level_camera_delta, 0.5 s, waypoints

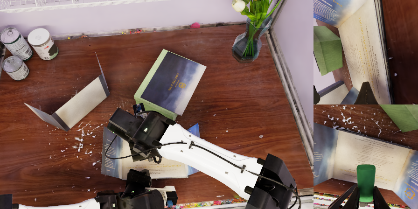R -37 743 217, -5 98 19, 96 0 27, 23. L -51 817 157, 24 68 69, -18 73 -66, 0. Camera 874, -2 90 43, 100 2 0

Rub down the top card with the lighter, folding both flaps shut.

R452554501494508499477 L495523501497502505500
